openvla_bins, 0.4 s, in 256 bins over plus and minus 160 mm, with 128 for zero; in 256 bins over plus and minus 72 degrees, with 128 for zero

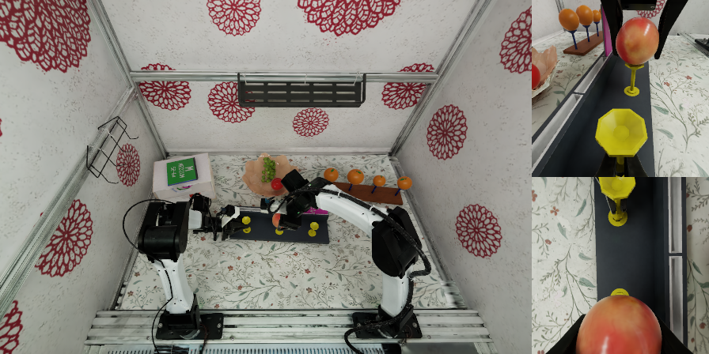R 56 161 888, -42 54 73, 8 -77 63, 55. L -79 183 927, 96 7 26, 12 77 -63, 7. Camera 894, 0 -63 -78

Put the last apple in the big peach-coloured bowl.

129 122 120 128 129 128 123 127 129 130 128 127 129 0
